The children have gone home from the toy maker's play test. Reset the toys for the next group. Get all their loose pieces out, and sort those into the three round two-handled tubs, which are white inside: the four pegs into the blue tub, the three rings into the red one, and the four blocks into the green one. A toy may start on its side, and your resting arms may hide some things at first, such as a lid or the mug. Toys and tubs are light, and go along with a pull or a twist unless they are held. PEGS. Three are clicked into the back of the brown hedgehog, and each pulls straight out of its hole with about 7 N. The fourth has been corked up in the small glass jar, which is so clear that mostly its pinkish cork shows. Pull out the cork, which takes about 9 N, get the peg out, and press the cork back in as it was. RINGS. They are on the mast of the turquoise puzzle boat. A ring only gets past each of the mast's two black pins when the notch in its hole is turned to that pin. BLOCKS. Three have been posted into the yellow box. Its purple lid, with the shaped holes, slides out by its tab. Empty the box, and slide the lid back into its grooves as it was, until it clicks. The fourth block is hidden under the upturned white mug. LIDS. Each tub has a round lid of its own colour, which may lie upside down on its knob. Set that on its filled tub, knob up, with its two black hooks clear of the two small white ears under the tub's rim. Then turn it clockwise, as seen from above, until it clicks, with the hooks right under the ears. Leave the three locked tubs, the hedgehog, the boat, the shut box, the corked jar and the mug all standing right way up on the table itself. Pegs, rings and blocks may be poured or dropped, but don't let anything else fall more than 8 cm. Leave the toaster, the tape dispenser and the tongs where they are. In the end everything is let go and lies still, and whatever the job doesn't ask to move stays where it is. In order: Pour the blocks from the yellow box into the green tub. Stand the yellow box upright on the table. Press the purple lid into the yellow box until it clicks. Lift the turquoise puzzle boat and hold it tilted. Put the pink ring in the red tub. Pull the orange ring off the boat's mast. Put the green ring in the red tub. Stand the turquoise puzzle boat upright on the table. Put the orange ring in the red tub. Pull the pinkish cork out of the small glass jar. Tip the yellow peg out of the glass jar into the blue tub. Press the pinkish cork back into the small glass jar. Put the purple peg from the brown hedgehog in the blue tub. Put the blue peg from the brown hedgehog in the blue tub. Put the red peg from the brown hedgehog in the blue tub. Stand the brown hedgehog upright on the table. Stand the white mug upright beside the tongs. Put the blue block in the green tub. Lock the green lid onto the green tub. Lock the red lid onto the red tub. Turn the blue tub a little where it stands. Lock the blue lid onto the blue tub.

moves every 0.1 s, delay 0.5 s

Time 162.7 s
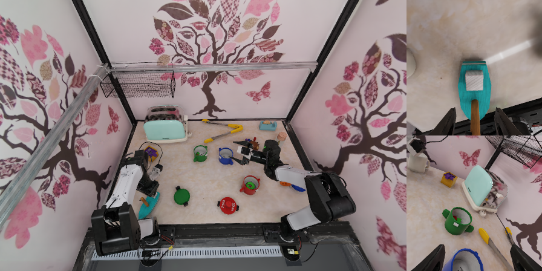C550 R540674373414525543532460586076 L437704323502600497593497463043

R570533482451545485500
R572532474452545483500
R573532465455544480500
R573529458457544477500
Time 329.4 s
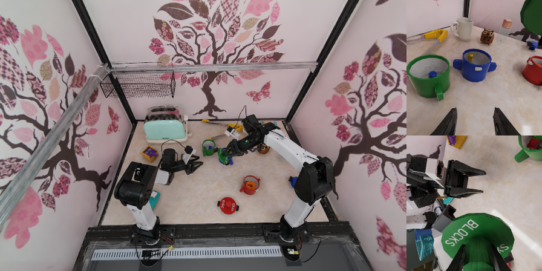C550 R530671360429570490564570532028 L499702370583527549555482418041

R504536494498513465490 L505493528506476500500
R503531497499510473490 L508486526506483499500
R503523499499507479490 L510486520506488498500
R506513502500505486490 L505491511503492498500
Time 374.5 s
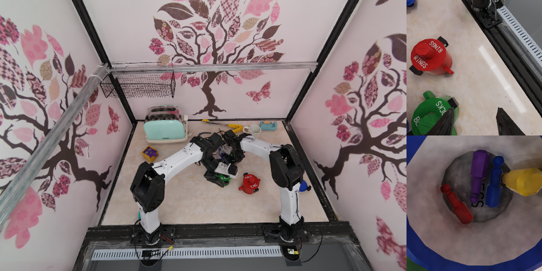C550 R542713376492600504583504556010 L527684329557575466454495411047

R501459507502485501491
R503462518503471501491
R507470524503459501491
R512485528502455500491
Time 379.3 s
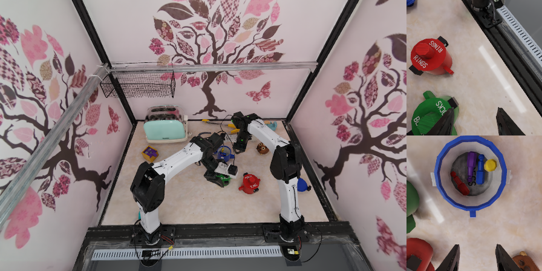C550 R552693386496600499534503594044 L527684329556575466454494411047

R567510464489504483506
R566509463489504484500
R562509462489503484500
R559510460489503485500
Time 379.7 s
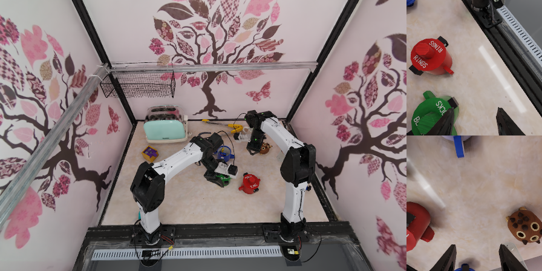C550 R574689379510599494544501590052 L527684329556575466454494411047

R549511464489502488500
R541510470491501490500
R529509479493500493500
R521508484494499495500
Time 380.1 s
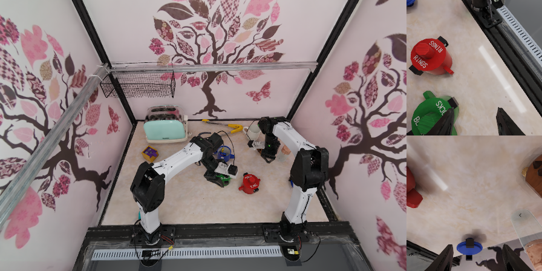C550 R595692368524595483552502586058 L527684329556575466454494411047

R512506491496498497500
R507505495497498498500
R504504497497498498500
R504503497497498499500
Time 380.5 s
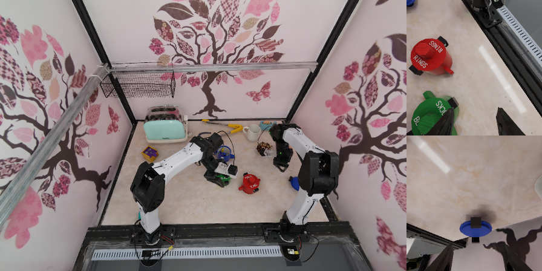C550 R608694357532591473557504582058 L527684329556575466454494411047

R503503497497498499500
R503504497497498499500
R503504497497498499500
R502503498
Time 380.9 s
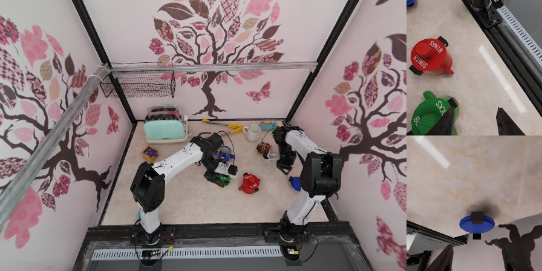C550 R610695356534590472557504582058 L527684329556575466454494411047

R501502499
hold
hold
hold
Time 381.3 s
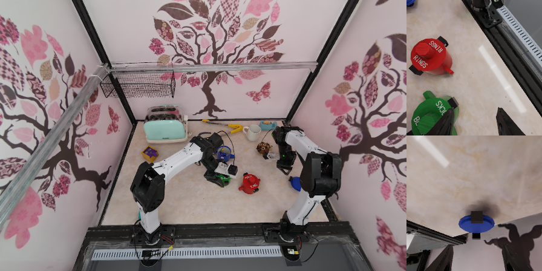C550 R611695355535589471556504583058 L527684329556575466454494411047

hold
hold
hold
hold
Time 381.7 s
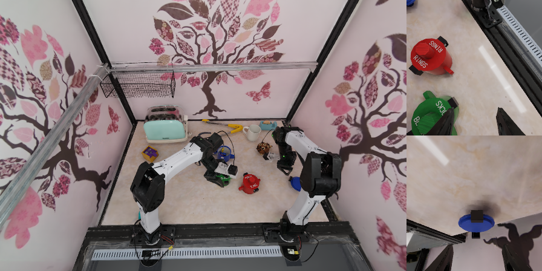C550 R611696355536589471555505583058 L527684329556575466454494411047

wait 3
R503509497
R507517495
R511526494
R513528497
R512526500503500500500
R511523502504499499500
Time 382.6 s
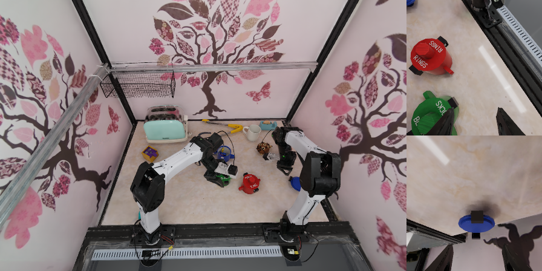C550 R611696355536589470555506583058 L527684329556575466454494411047

R509519504504499499500
R508517504504500499500
R505510506504500500500
R504505506503500500500
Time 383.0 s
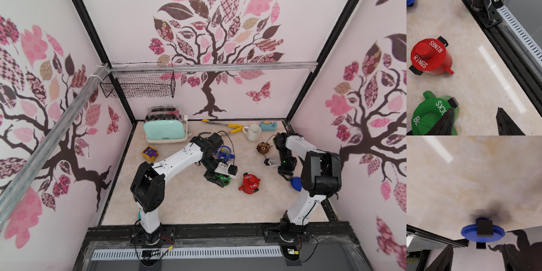C550 R615705350535588466557509582058 L527684329556575466454494411047

R502501506
R501501504
R501500503
R501500503
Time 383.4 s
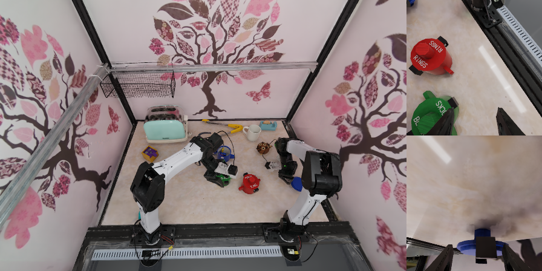C550 R617711350535588468557507582058 L527684329556575466454494411047

R500499502
R500499502
hold
hold
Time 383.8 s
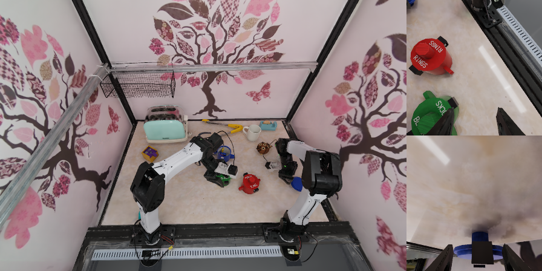C550 R617712350535588469557506582058 L527684329556575466454494411047

hold
R500499501501500500460
R500499501501500500460
R500499501501500500460
R500499501501500500478
R500499501501500500479
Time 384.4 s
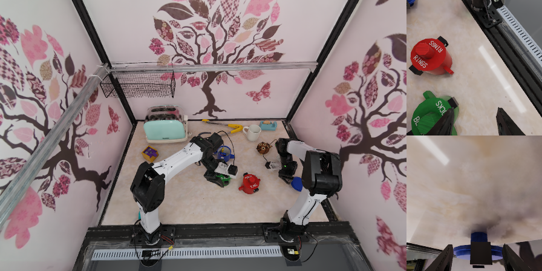C550 R617712351535588469557506582058 L527684329556575466454494411047

R500499501501500500479
hold
hold
hold
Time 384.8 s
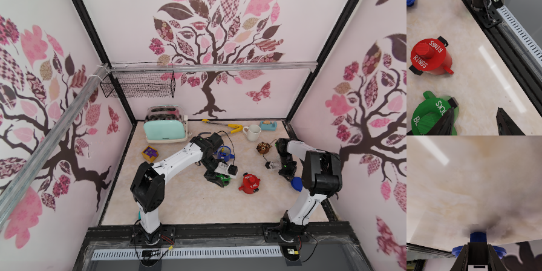C550 R617712351535589469557506582022 L527684329556575466454494411047

hold
R500490501 L501495507493489502500
R500480501 L503490514486478504500
R496470502503501502490 L508483529476462505500
R492462500504502504490 L513475542469450504500
R475458503512506513490 L517473552464444502500
R459458507519509521490 L520473558461442500500
R445458513526510527490 L523478561459444497500
R438459519529510531490 L525481563458446495500
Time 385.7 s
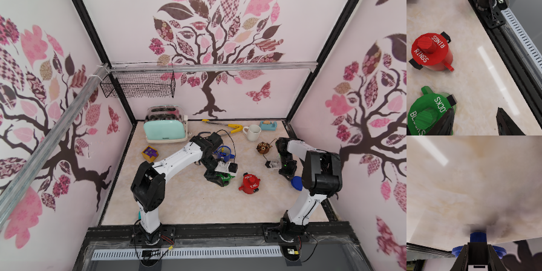C550 R617709353535589472557504582022 L527684333558575468469484406047

R434463525531507533490 L525486564457449493500
R434466532532505534490 L526488565457451491500
R435469536533502534490 L526492565459454489500
R436472536533499535490 L527494564460457488500
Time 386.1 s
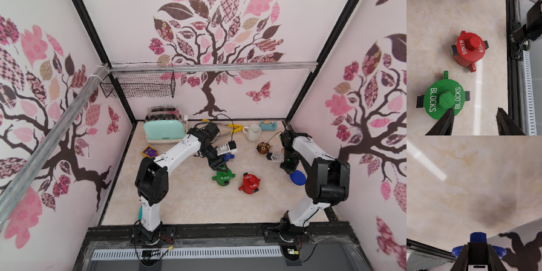C550 R611695356521597488561496579022 L531679350569569480524452416047

R438474538533496536490 L528496563463462487500
R440471542535493536490 L528498562466465486500
R444471544535490534490 L526499556472471486500
R447469544535487532490 L523500550477476486500
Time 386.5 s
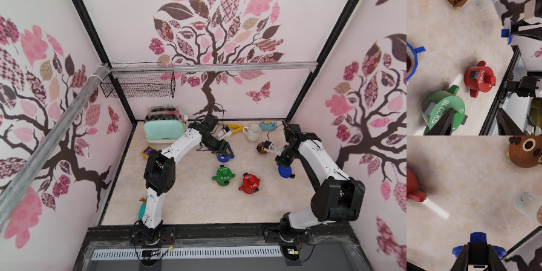C550 R594683362492598519567491574022 L538680369578562491555425465047

R454469542534485529490 L520496540487484487500
R458468539533484526490 L517492532494489489500
R463471535531482524490 L512486522499494491500
R466475532529481522490 L508482515502497493500
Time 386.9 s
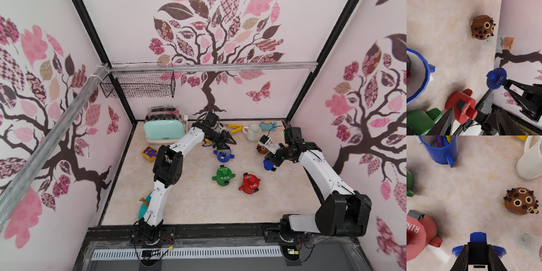C550 R580680369464583543567491574022 L545685387584554501554417517047

R472480529529479520490 L505482510504499494500
R475481527529478519490 L504484509505499495500
R482483524528479516490 L504486508505500496500
R488484521526481513490 L503487507505500496500
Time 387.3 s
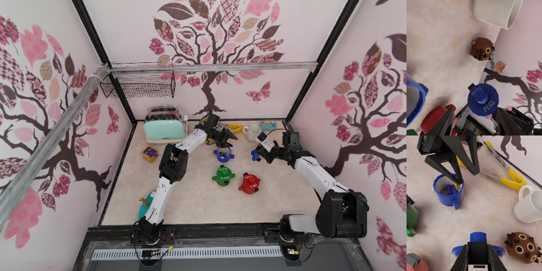C550 R571677378441559556561486578022 L549690396587550506544418537047

R494484516523485509490 L503488506504500497500
R497485512519488507490 L502493505503500498500
R497483507515492505490 L501495503
R496482504512494503490
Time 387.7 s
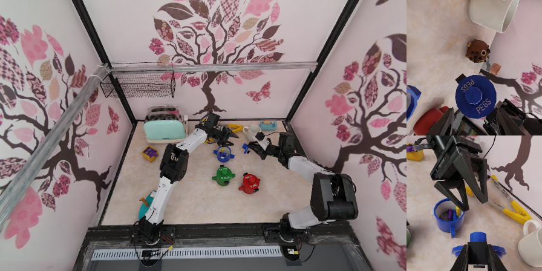C550 R565680386424537553550481585022 L550688397588548507542418538047

R495482503509495503490 L500503500
R496485502507496502490 L500504499
R496487502506496502490 L500503499
R497488502505497502490 L499502499
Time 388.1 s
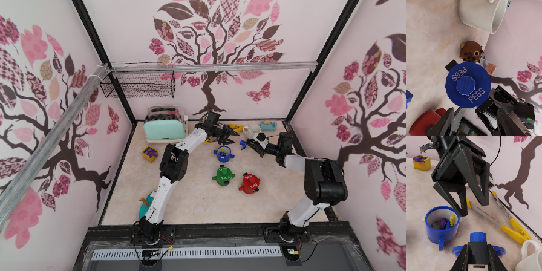C550 R565681390417525550543473586022 L551684398589545508540415534047

R497490502504497502490 L499502500
R498495501502498502490
hold
hold
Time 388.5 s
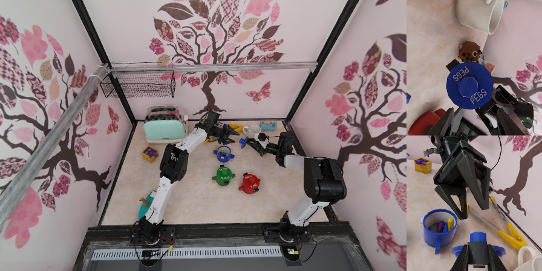C550 R565679390416523549542469585022 L551685399589545508540415534047

hold
hold
L505503501503499499500
L510505503506497498500
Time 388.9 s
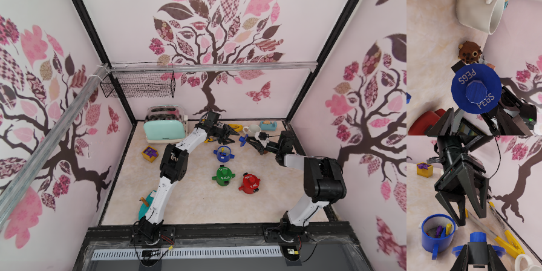C550 R564676391414519548540467585022 L551685399589545508540415534047

L517508503507497497500
L523507503508497497500
L527500503508498497500
L529503501505499498500
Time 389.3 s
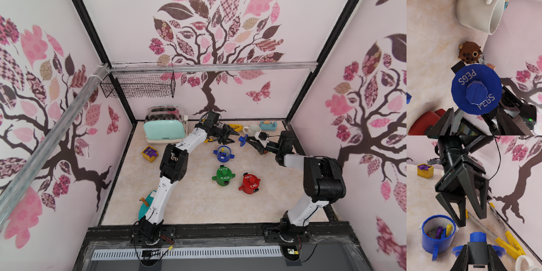C550 R564676391414519548540467585022 L551685399589545509540415534047

L521504501
L512499503
L506493503503498499500
L505491502503499499500
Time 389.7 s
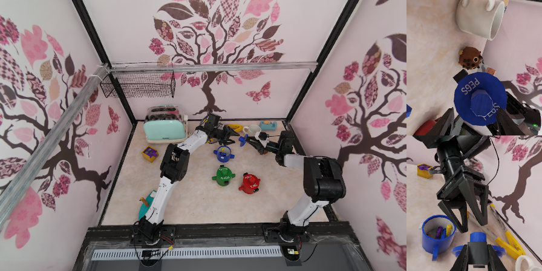C550 R564676391414519548540467585022 L554688400590542513537412530047

L505491502503499499500
L505491502503499499500
L505493502
L503496501
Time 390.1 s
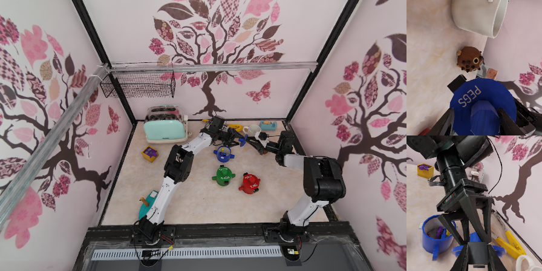C550 R564676391414519548540467585022 L559691399590542512537412530048

L502497501
hold
hold
hold
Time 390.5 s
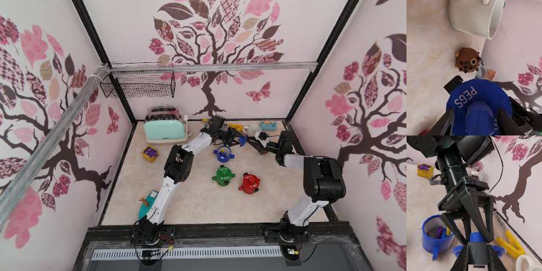C550 R564676391414519548540467585022 L559689401590541513537411528048

hold
hold
hold
L500500499500500500460
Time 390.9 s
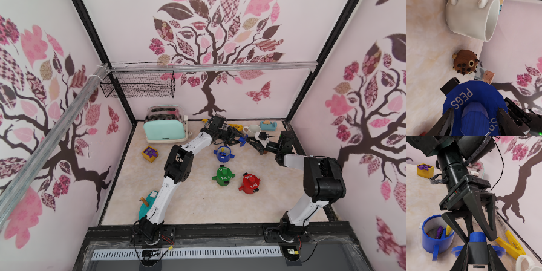C550 R564676391414519548540467585022 L559689401590541515536411528048

L499501499500500500460
L499501500500500500471
L500500499500500500473
L500500499500500500473
L500500499500500500473
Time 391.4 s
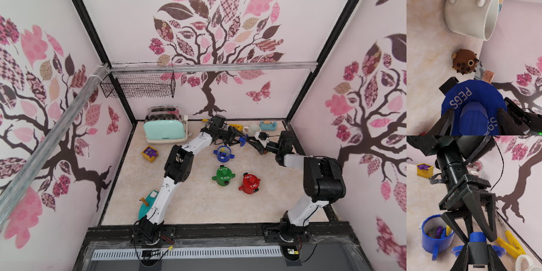C550 R564676391414519548540467585022 L560689401590541514536411528029

hold
hold
hold
hold
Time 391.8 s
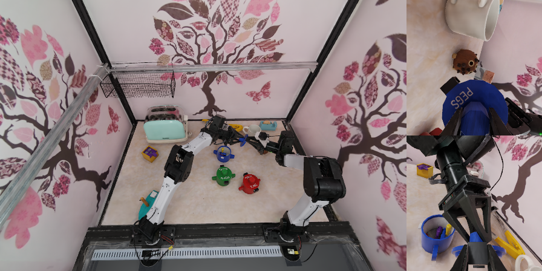C550 R564676391414519548540467585022 L560689401590541515536411528028

hold
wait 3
R500499500501500500520
R500499500501500500520
R500499500501500500517
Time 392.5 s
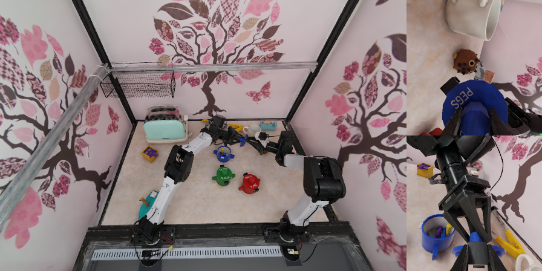C550 R564677391414519548540467585022 L560689401590541514536411528028

L500497500
L499497500
L499497500
R508497493501499500500 L499497500
R516495486502497499500 L499497501
R525493482501499500500 L499497500
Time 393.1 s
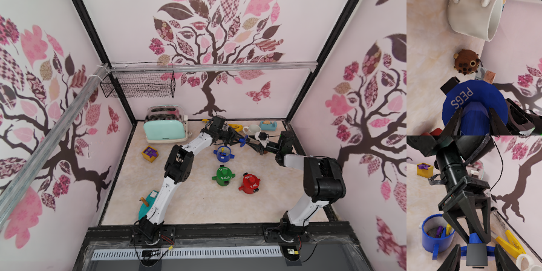C550 R564677391414519548540467585041 L560690401590542515537411529028

R529490480500500500500 L500497500
R511496481497498500500 L492490503510498507490
R492505484493496501500 L483483507520496515490
R474522485487492502500 L470475505530496528490
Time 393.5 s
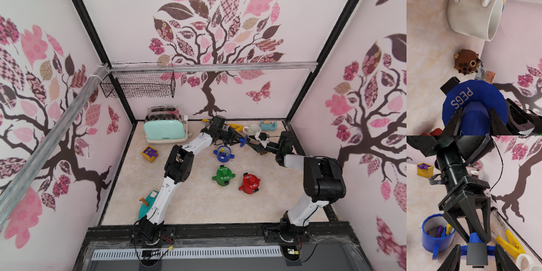C550 R566678390414519548541467585041 L560690401590542515537411529028

R463534485483490503500 L461464502538498537490
R462545489480489503500 L456465493539504544490
R465555492477490503500 L454471487538509550490
R472551495478492502500 L453491480532514554490
